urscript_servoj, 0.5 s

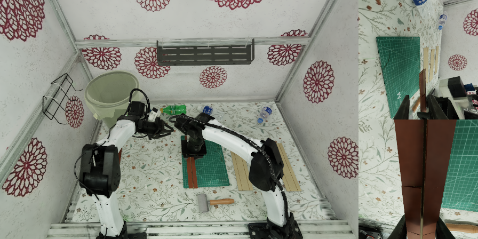R joints 43 122 111 -75 -8 45, 296 3 127, -2 14 -99, -2 -99 -13, 36. L joints -10 114 87 -35 53 -27, 420 90 167, 13 -84 -53, -5 -54 84, 25. Camera -104 68 878, 64 -3 -77, -7 -100 -2
servoj([0.7503, 2.1262, 1.9294, -1.3172, -0.1327, 0.7874]) # right
rq_move(157) # right
servoj([-0.1785, 1.9838, 1.5186, -0.6101, 0.9240, -0.4717]) # left
rq_move(187) # left

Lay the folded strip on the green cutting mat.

servoj([0.6950, 2.2845, 1.9771, -1.2864, -0.0207, 0.7158]) # right
rq_move(174) # right
servoj([-0.1856, 2.3113, 2.0103, -1.1008, 0.7529, -0.2412]) # left
